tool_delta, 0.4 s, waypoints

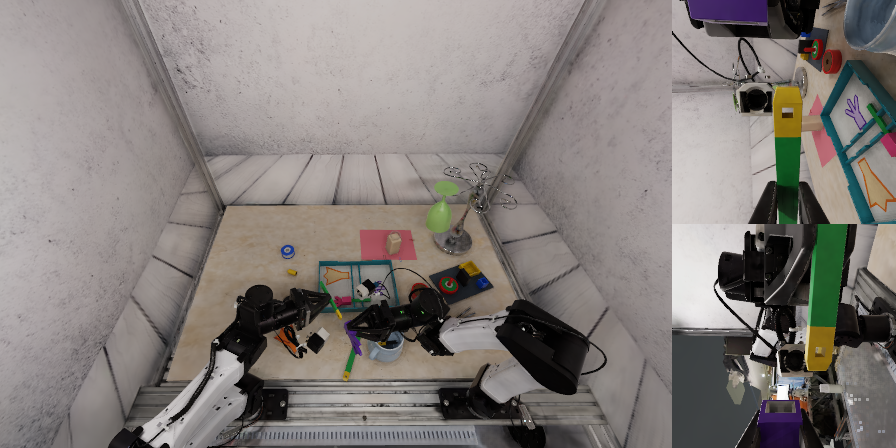R 39 663 265, -96 -10 -25, -9 99 -4, 23. L -27 683 348, 87 19 45, -15 98 -13, 12. Camera 886, 0 74 67, 100 0 0

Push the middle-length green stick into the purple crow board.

R500500500500500500477 L509476501511502507488
